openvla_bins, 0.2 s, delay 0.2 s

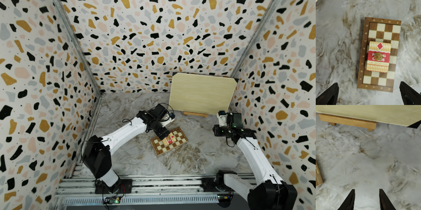R 372 154 828, -3 8 100, 100 0 3, 37. L 28 154 806, 35 38 86, 56 65 -51, 88. Camera 888, 2 -63 -77

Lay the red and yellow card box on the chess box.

128 128 128 128 128 128 99 118 126 127 129 124 121 237
